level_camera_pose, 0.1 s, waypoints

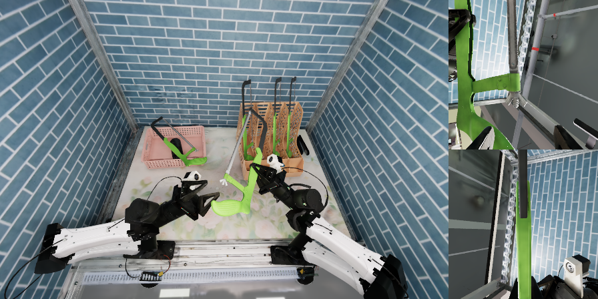R 121 496 330, -78 -46 42, -46 88 11, 8. L -17 468 231, 81 -54 24, -58 -79 19, 56. Camera 882, 4 78 63, 100 -5 0
R530624332422454542454588511008 L496617308581446524442421519056

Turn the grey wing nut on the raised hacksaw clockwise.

R529626332427444541445582515000 L503616310578442523438426524046
